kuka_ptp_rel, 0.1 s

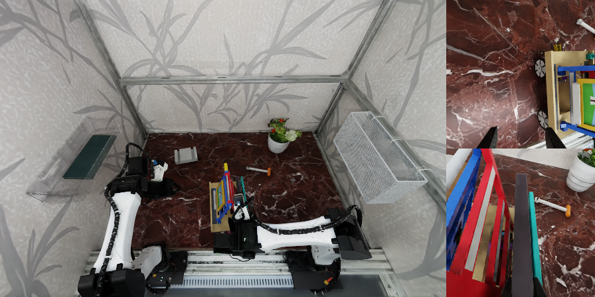R joints 87 95 68 -62 60 76, 158 -20 175, 87 -3 -49, 7 -98 18, 14. L joints 8 61 61 -69 28 -3, 226 258 207, 38 -42 -82, 0 -89 45, 41. Camera -119 46 888, 64 1 -77, 0 -100 -1

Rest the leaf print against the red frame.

R: PTP_REL {A1 0.04, A2 -0.03, A3 -0.04, A4 -0.10, A5 0.06, A6 0.09}
R: GRIP(0.0)
L: GRIP(41.6)
